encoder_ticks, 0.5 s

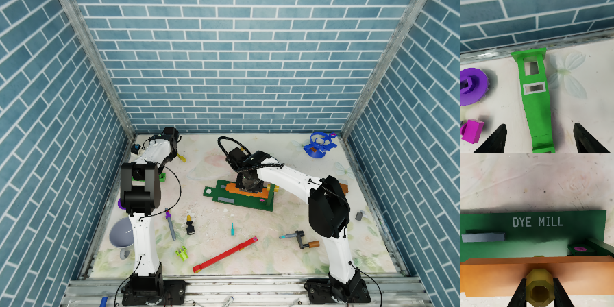R joints 43 122 103 -62 13 53, 354 -25 99, 26 -5 -96, -20 -98 0, 26. L joints -1 129 104 -57 -42 -79, 462 406 93, 12 67 -74, 98 -17 0, 70. Camera -126 62 903, 64 -1 -77, -1 -100 1
2536,3438,3224,1343,2192,2656,26,2031,3511,3228,1397,1570,1155,70

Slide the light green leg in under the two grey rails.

2540,3442,3227,1341,2194,2661,12,2017,3638,3293,1354,1452,1003,70
